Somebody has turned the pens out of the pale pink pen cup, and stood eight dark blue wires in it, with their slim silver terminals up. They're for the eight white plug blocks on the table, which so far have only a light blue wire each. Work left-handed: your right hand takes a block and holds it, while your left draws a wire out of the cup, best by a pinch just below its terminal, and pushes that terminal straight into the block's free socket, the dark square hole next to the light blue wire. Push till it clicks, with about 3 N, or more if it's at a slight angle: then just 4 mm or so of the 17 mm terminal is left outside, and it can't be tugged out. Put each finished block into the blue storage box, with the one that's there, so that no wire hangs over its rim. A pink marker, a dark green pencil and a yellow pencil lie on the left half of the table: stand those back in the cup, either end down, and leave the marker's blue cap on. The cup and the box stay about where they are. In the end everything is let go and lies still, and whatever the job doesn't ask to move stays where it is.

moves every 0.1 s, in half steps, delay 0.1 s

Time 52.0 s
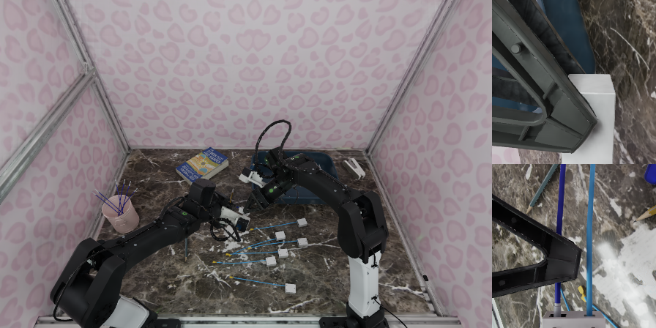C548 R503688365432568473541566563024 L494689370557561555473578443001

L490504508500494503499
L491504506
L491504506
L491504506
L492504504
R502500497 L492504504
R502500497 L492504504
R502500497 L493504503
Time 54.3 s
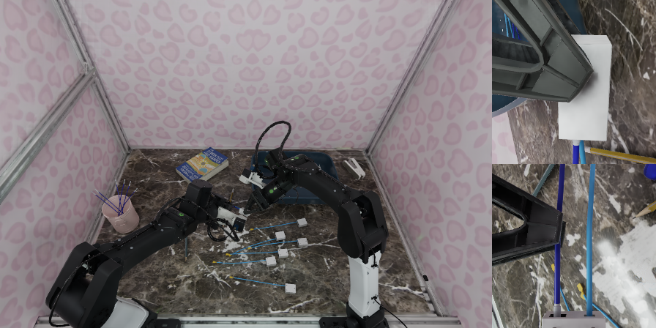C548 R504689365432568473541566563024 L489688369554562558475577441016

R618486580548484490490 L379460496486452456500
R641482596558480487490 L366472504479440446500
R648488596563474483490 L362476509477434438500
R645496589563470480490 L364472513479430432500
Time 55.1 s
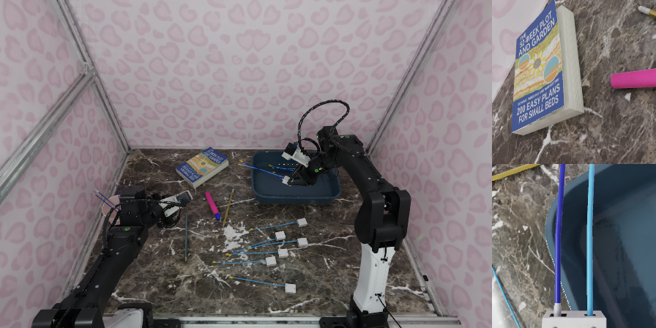C548 R544682396439579508535518592024 L444681372534551579553559439020

R641510591556470478490 L360476515484430428500
R626524585550472477490 L358476518486430429500
R612538578542474475490 L355472523486428432500
R579578565523478470490 L355476523488428433500
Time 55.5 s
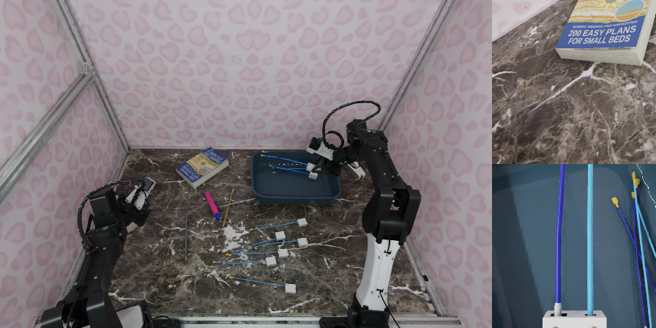C548 R567682411444579526527487596024 L419681373518551584588529463020

R555608558510484465490 L357484520487430435500
R528640544495492462490 L371502520488436440500
R515654537484498460490 L386514520489442446500
R507644532485500463490 L420522524493456461500
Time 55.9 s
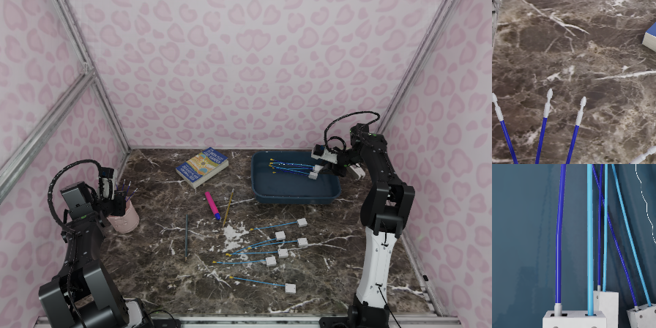C548 R576697419453584527519480596024 L397682377504555583600498496020

R507634529485502465490 L438522525497466473500
R511594520491502474490 L458508525501478488500
R513558516495504482490 L467492523505484496500
R510528510498504489490 L471478521509490504500
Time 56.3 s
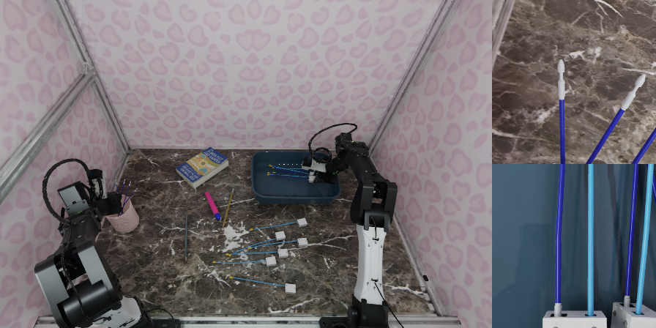C548 R576715422465591521515484597024 L391690379503561579598481511020

R507516507499502492490 L475472519510492507500
R502516504497502493490 L477472516507494507500
R502516501496502495490 L479474512507494507500
R500518500495502497514 L479476512505494506500
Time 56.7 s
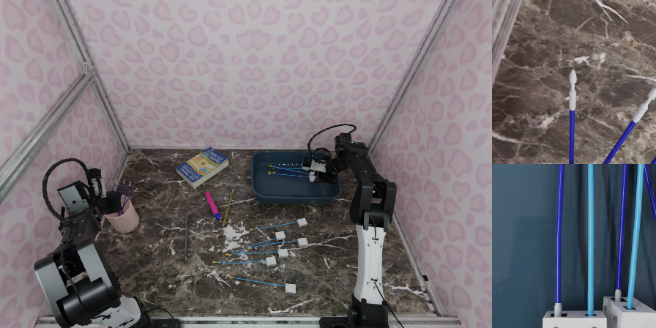C548 R577716424467592522516482597024 L390689380502560580597481512020

R501518498495500497509 L482478512505494506500
R500518497495500497506 L483480510505496506500
R499516494495500497500 L488488506505496503500
R497512493 L493496503
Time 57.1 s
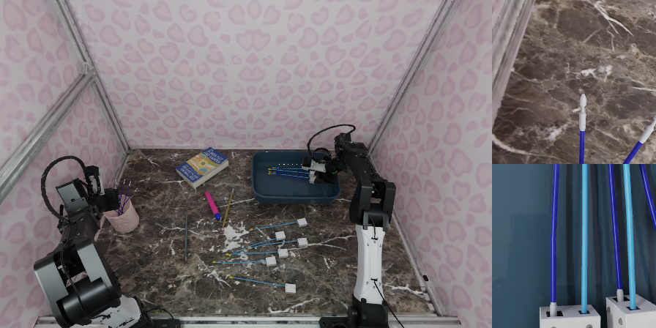C548 R577717424468592522516482597033 L388687381499558581598483514020

R498506496 L497500500
R500504497
R501480491
R502456487502500501500
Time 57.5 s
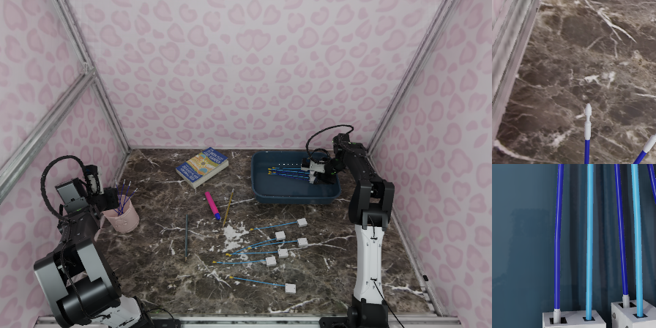C548 R577718424469593522516482597033 L388686382498557582598483514020

R499406473506500502500
R498356464510498502500
R489334439509492504508
R483334420510484507508
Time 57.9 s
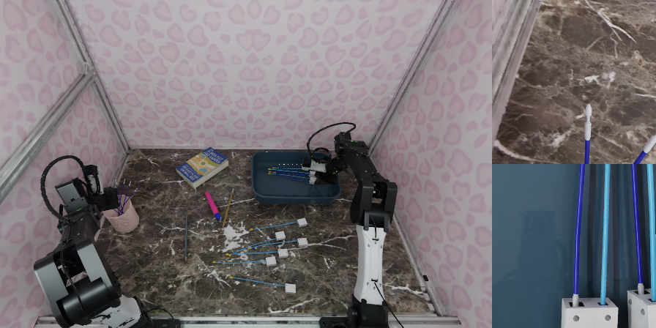C548 R577711420469593520516484597034 L388686382498557582597483515020

R469386381498472510505
R455440347484462516500
R446492333477454518500
R442512335478448521500
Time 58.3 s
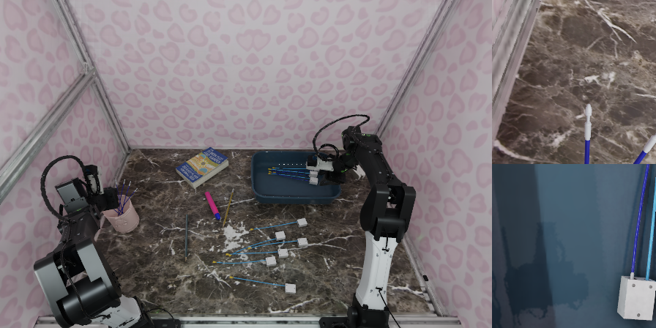C548 R573696403464592514506488599040 L388686382498557582597483515020

R445530355484448523500
R450540375488450524500
R463534413497460522500
R475540438497468515500
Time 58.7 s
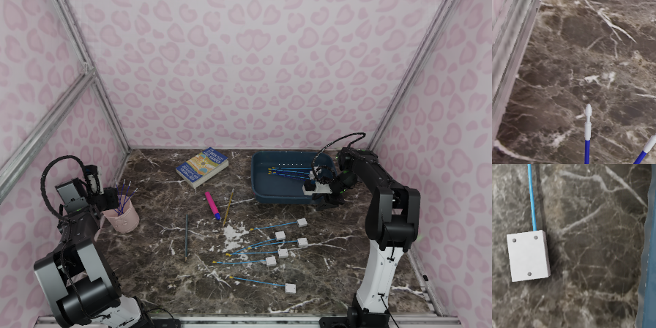C548 R566704381456589491484501599040 L388686382498557582597483515020

R482516473504480512500
R487500491508488510500
R489494495506492509500
R490494493504496508500
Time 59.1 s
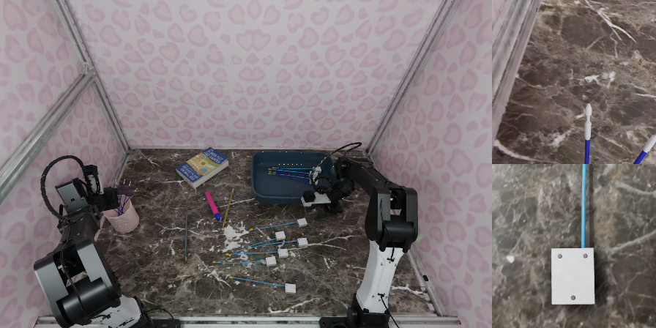C548 R565709376454588487474501597040 L388686382498557582597483515020

R490492490501496508500
R490490490500498507500
R493488493501498506500
R495490494
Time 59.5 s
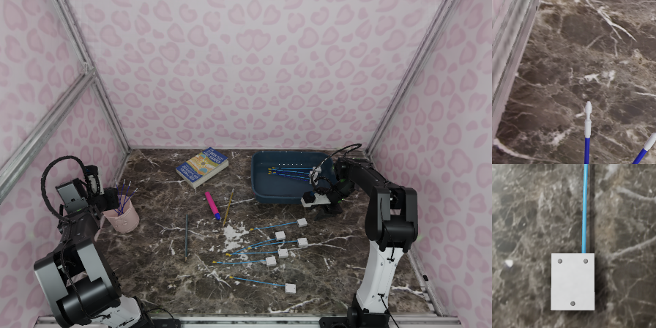C548 R564709376453587487473500596040 L388687382498557582597483515020

R497490493
R498490496
R500490497
R500492497
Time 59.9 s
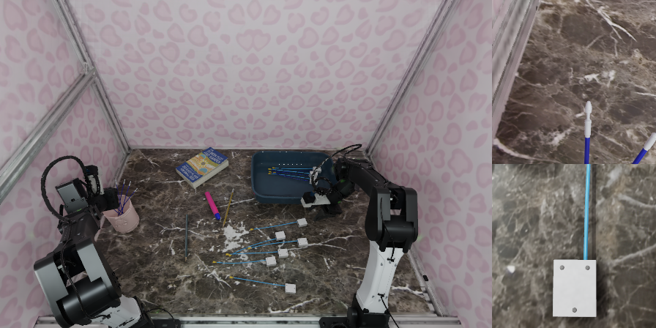C548 R564709375452587487473499596040 L388687382498557582597483515020

R500494497
hold
hold
hold
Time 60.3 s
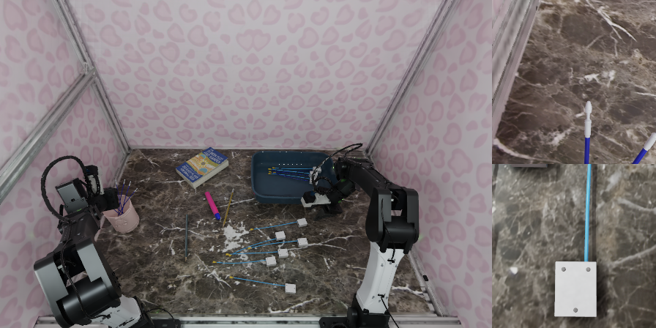C548 R563708375452587487472499596040 L388687382498557582597483515020

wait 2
R496510512509504501500 L502484514507512497500
R490518522519510504500 L503470527515522496500
R479532520528520505500 L501470537519526494500
R471540521537528506500 L501466544521528495500
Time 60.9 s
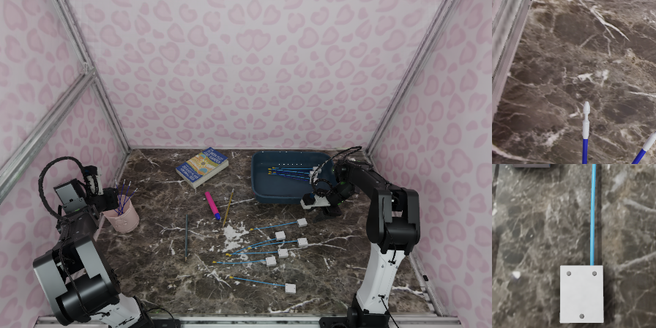C548 R563710373451586489474498597040 L388687383503556583597479511020

R471542521535530505500 L502478536516522499500
R475540529534530504500 L503490524509516501500
R484530540525522503500 L501502513502510501500
R493522539518516503500 L498512510498506499500
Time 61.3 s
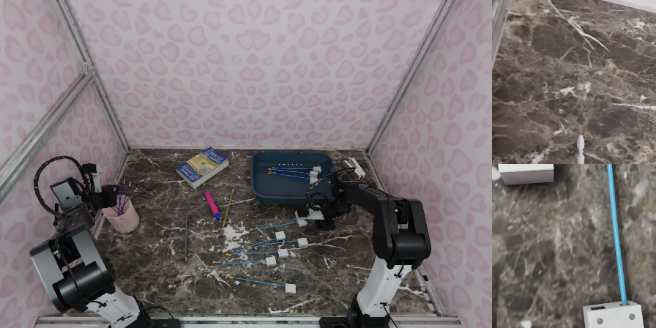C548 R558717369450586502485489598040 L388688386512553584597474502020

R500510539513510502500 L494514508497502500500
R502510526509506501500 L494512508497502500500
R502508521506504499500 L495500507
R503508517 L495496507
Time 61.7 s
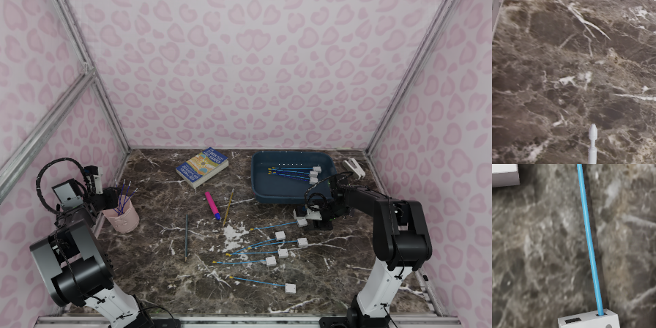C548 R558718371449586509489484598040 L388692386514555583596472502020

R501508516 L495492507
R501508516 L495492507
R502508514 L495492507
R503510509 L495492507
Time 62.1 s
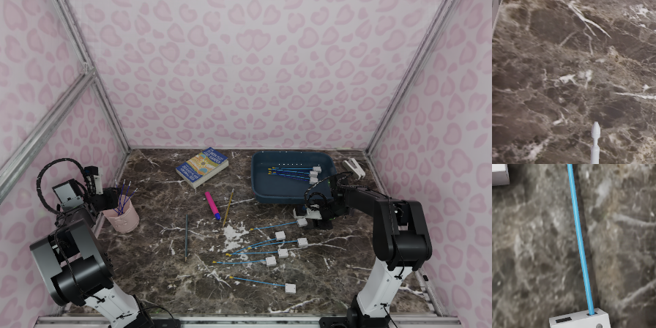C548 R558718373449585510490482598040 L388692386514555582596472502020

R502510504 L495490507
R502508501 L497490505
R503504500 L498492503
hold
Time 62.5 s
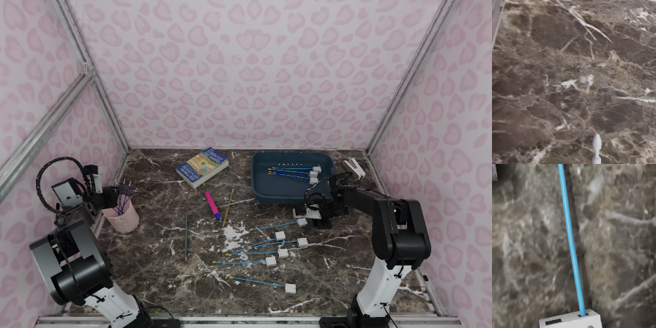C548 R558719373449585511491482598040 L387691387514554583596474501020

hold
hold
hold
R501500498500500500472 L501502498498500499480
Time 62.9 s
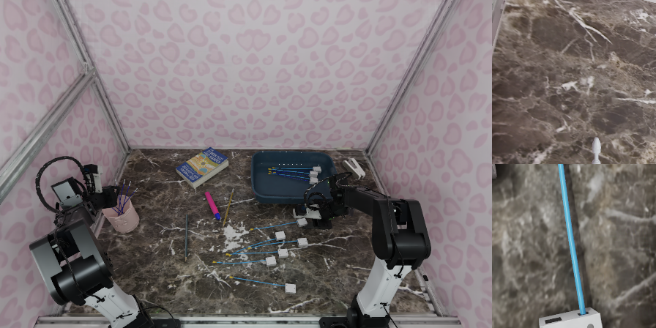C548 R558719373449585511491482598040 L387691387514554583597474501020

R501500498499500502472 L500502500498500499480
R500500500499500502484 L500500500498500499494
R501500498499500502488
R501500498499500502488
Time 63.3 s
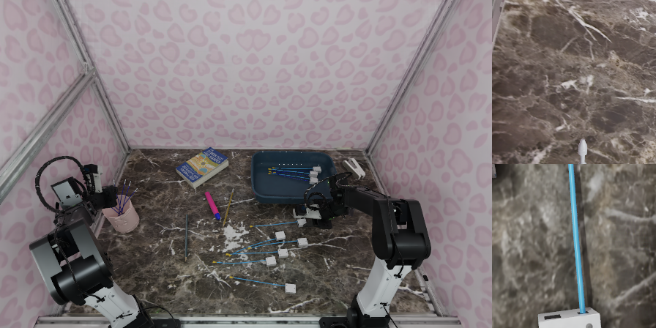C548 R558719374449585511491482598025 L387691387514555583596473501001

R501500498499500502488
R498486499 L500488503
R497472498 L498476506
R490446498494502501490 L495444528
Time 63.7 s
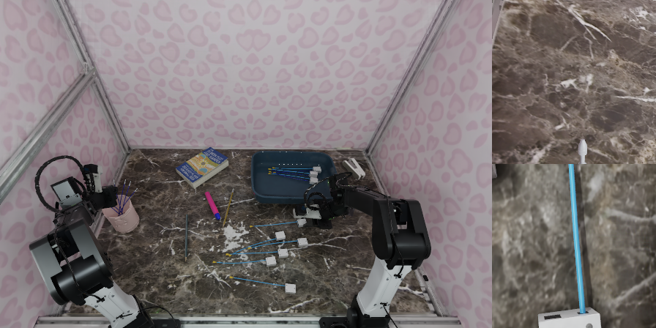C548 R558719373449586511491482598025 L387690387514555582596473502001

R483418500493504503490 L493418549
R460406499485512504490 L493396559500500503499
R438406488477518506490 L498396555497502500499
R411418477463528508490 L514406532496508502499
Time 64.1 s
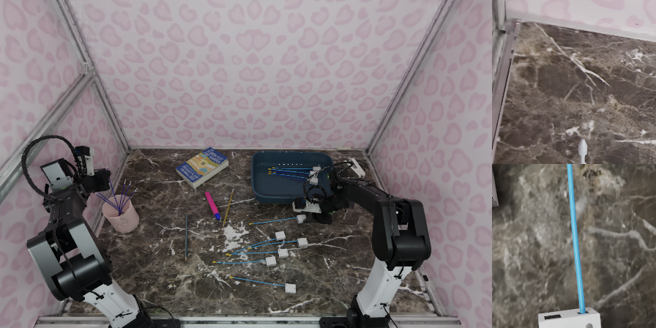C548 R555711374449586507493488599025 L383674396513551585597478499001

R400430472450536509490 L525414513494512505499
R393436472444542510490 L557442488499524516499
R389442474439546511490 L585462479503536527499
R389452471436548511490 L622494465510548538499
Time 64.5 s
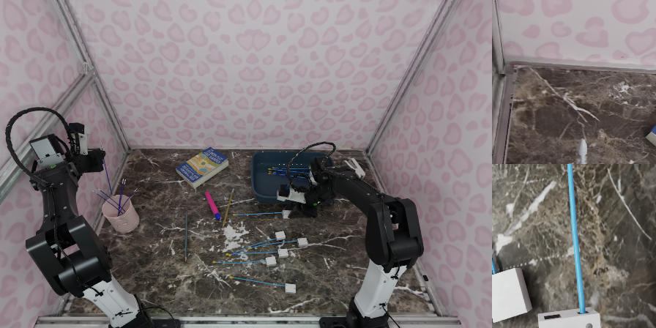C548 R539701372447585497506507600025 L385658400515550585598484492001

R389452471433548512490 L646500455517558549499
R387448473433548512490 L657506453524564556499
R385444476435548513490 L653500458534566560499
R387446477438546513490 L647504461537566562499
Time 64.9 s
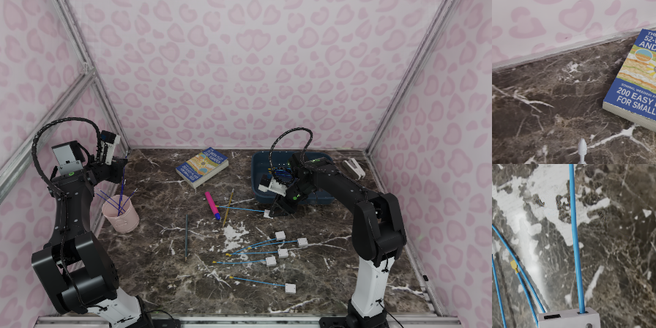C548 R522696369442580484525536590025 L407661393528551581593505465001

R390446477438544513490 L644508461537566562499
R412454483450536512490 L643514463539566563499
R435460489462528510490 L644524461538566561499
R462470495477518508490 L641540459537564562499
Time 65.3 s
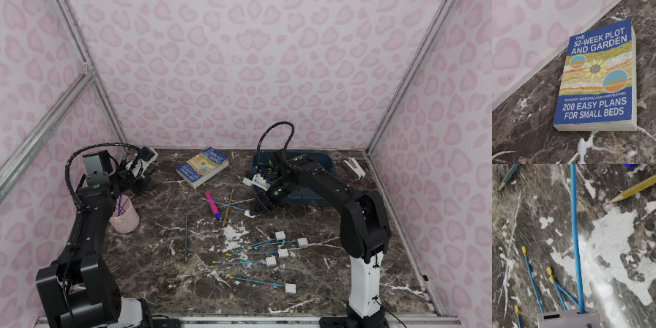C548 R508692366436572475539560570025 L430664387542549576570536438001

R474476502487510508490 L636550458537562562499
R483480503495506507490 L632556461537560562499
R486482502500502507490 L630558461538560561499
R486482502503500507490 L626560463538558561499
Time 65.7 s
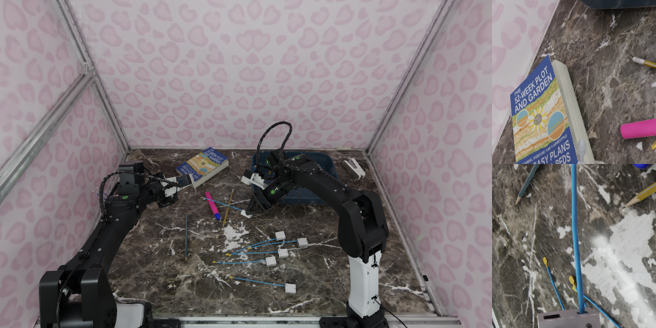C548 R506691365434570473544565562025 L455673380555552565531560426001

R487482501503498507490 L623560464539556559499
R487482501503498507490 L613562474534548553499
R489486502504498505490 L605566483528538547499
R494492501 L583560497520524534499
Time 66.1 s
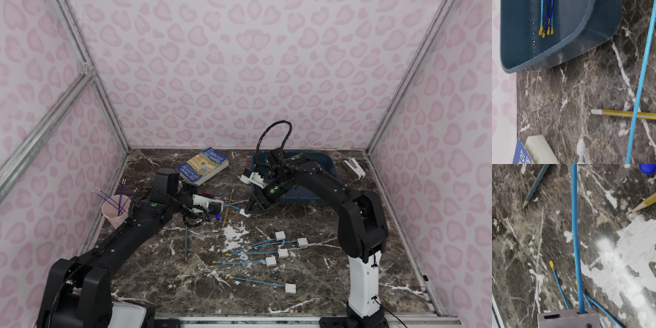C548 R504689365432569473542566562025 L477682373561557555489575435001

R499496502 L569550502516512523499
R500498503 L543530505512502514499
R500498503 L524514504510498507499
L508504503508496503499
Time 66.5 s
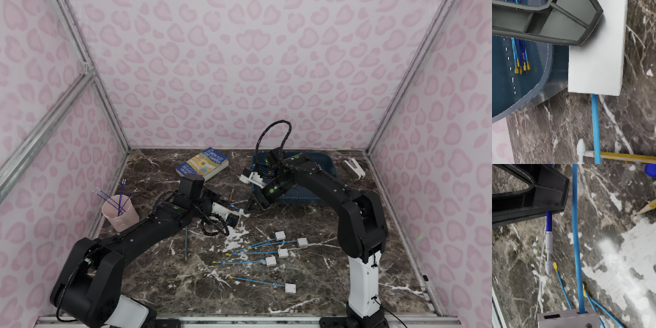C548 R504689365432568473542566562025 L489689373559561552473577442001

L502504501503496502499
L501508496
L502510494
L502510494
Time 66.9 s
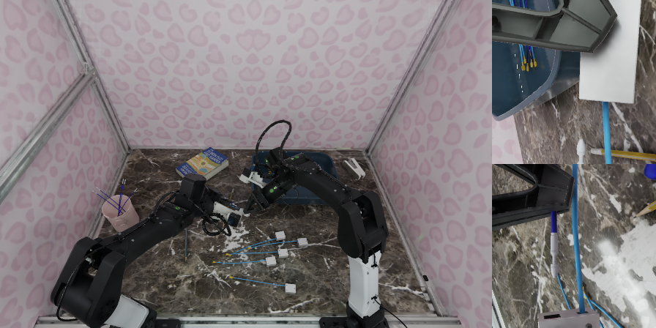C548 R504689365432568473542566562025 L489688374558560555473578443001

L502510494
L502508494
L501508496
L500504497
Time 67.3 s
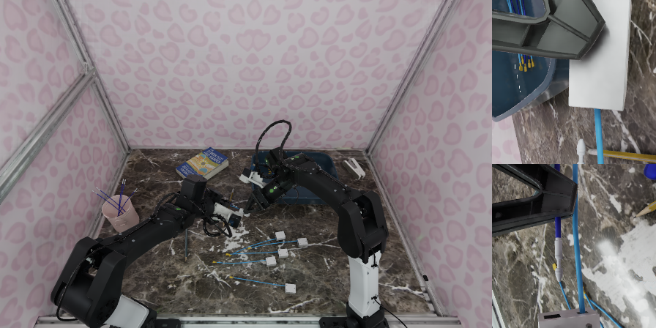C548 R504689365432568473542566562025 L489689373558561555472578443001

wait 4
L503496495500502497499
L507494490498506496499
L511494488498506496499
L515492486498506496499
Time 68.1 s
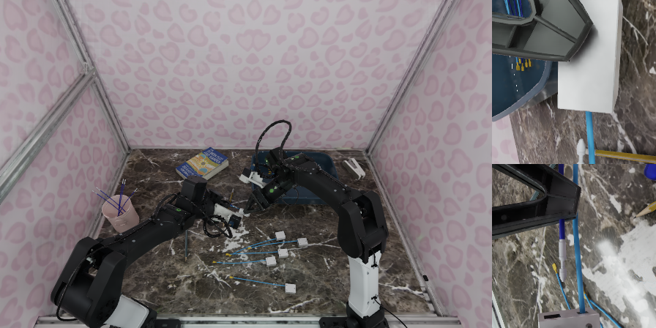C548 R504689365432568473541566563025 L489690373558561555472577443001

L516492487
L514492488
L509492491
L505492493
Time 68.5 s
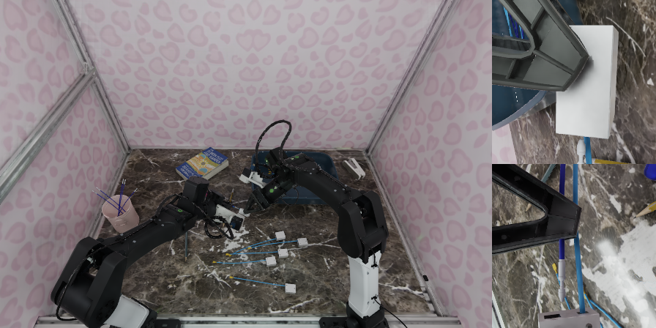C548 R504689365432568473541566563025 L491690372559561553472577443001

L503492495
L503492495
L503492495
L503492495
L502494497
L501496498
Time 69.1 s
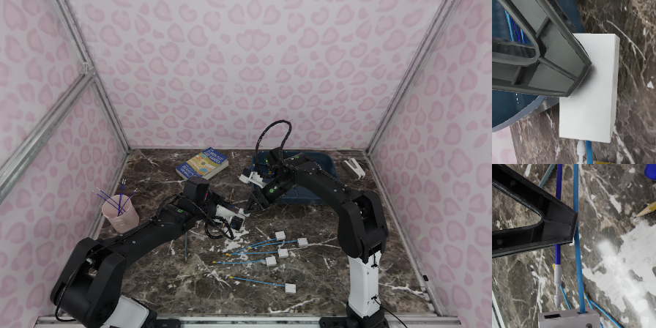C548 R504689365432568473541566563025 L491689371559560553472577443001

hold
hold
hold
hold
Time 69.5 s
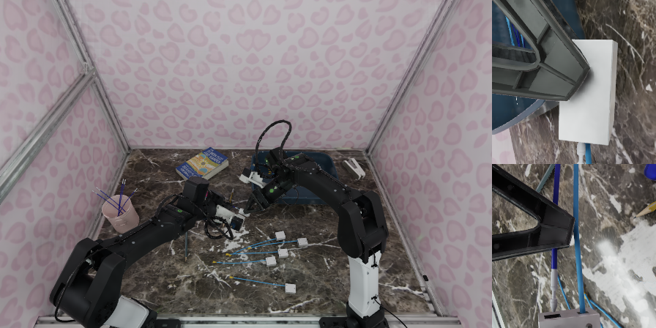C548 R504689365432568473541566563025 L491689371560560552472577443001

hold
L500498500
L502496501502498501499
L504498498
L507498497
L507498497
L506500499
R497498505503500502490 L509500494500500500499
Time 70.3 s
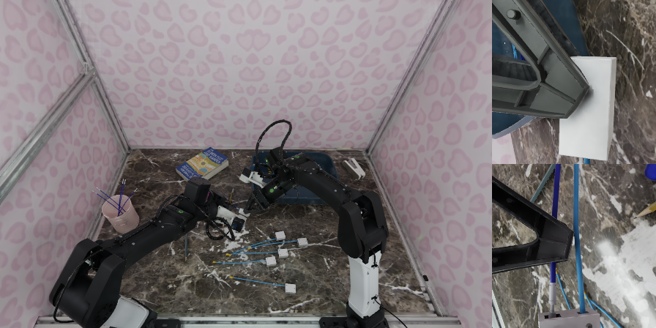C548 R504688365432568473541566563025 L493689370560560552472577443001

R491496509505500503490 L515498489500502500499
R482488519510500510490 L526496479498510496499
R472482529519500515490 L539494469497516493499
R472482529519500515490 L536494469496516492499
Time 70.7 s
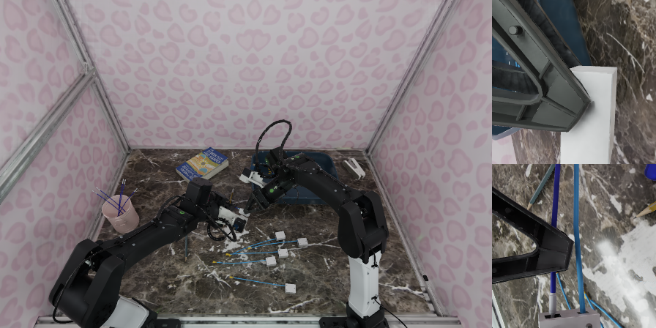C548 R504688365432568473541566563025 L494688369560560552472577443001

R473484528517500514490 L532496471497516493499
R488494514508500506490 L514500488497506498499
R502502501498500499490 L497504500499498502499
R503502500 L490504508500494503499
R503504500497502498490 L482506512502492504499
R501504498 L482506512501492506499
R501504498 L482506512501492506499
R501504498 L486506510501492506499
R501504498 L486506510501492506499
R501504498 L486506510501492506499
R501504498 L486506510501492506499
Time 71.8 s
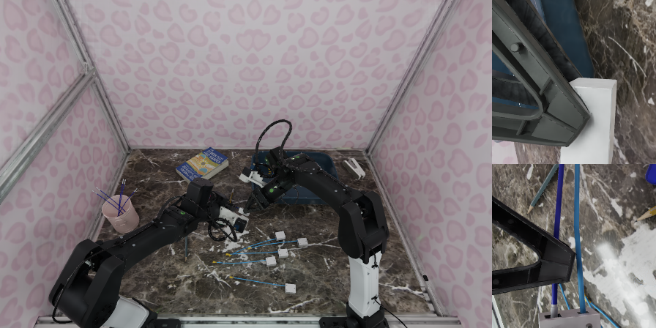C548 R503688365431568474541566563025 L494688369560560553472578443001

R501504498 L487506508500494503499
R501504498 L488506506500494503499
L488506506500494503499
L489506505
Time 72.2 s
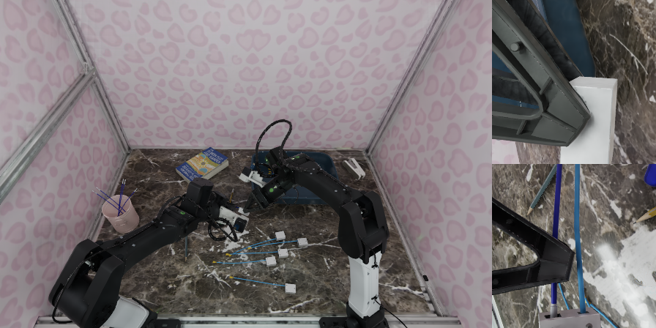C548 R503688366431568474541566563025 L494688370560560553472578444001

R502502497 L489506505
R502504497 L491506503
R502504497 L491506503
R502504497 L493506503
R503504495 L493506503
R503502495 L493506503
R503502495 L493506503
R503502495 L493506503
R503502495 L493506503
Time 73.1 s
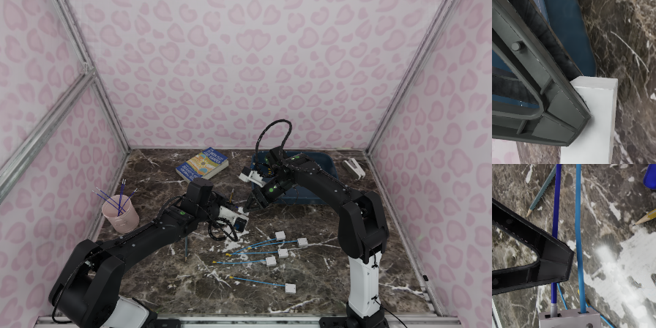C548 R503688366431568475541565563025 L494688370559560554473578443001

R502502497 L493504503
R503502495 L493504503
R502502494 L494504501
R501502496 L496504502499498502514
R501502496 L495504504499498502507
R502502497 L496502502
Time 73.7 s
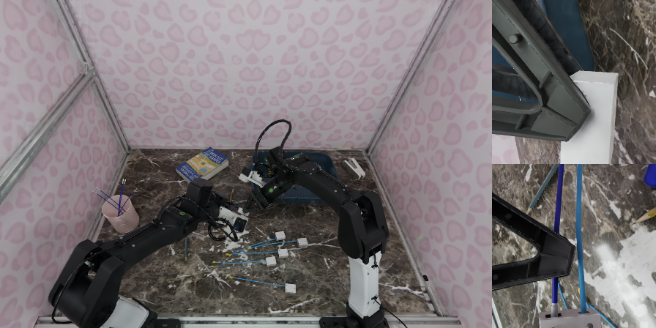C548 R504688365432568473542566562025 L492689371556561556473577443007

R494498508505498503490 L521496488499510494500
R490496515510498507490 L531492483499516492500
R489496516510498507490 L530492485499514492500
R491496516508500506490 L526492487500514493500
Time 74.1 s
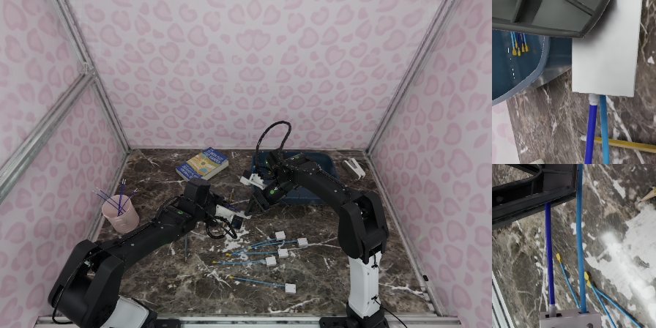C548 R505689363434569471543567560025 L489690372552562558474577441005

R492496511507500505490 L516486484499510494500
R494498508505500503490 L501480481501508496500
R515496518510496502490 L466468479497498491513
R537496528516494499490 L434458476495488487513
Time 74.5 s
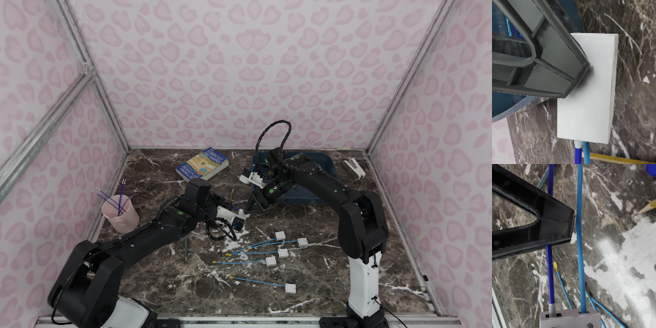C548 R504689365432568473542566563025 L491689370556561555473577442008

R580494553529490496490 L395460483484472477508
R615492573540486491490 L371470493476462468500
R639494584550480488490 L355482499465452459500
R646496585553476483490 L350490502459448450500
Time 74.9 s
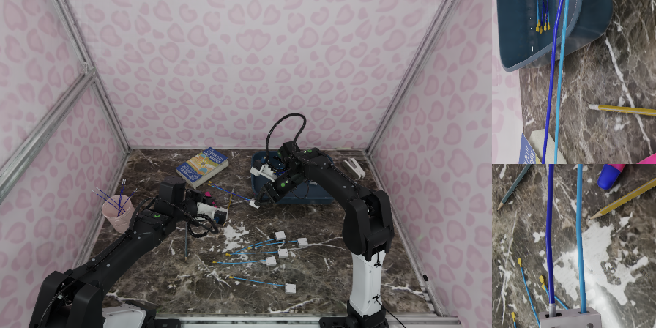C548 R516686375432572483540555574025 L474681370554557562493577436018

R644504576551472482490 L350492502457446443500
R642510572550470481490 L352490502457446439500
R641512571550470481490 L355488501459446437500
R641508574550470481490 L356482507461446437500
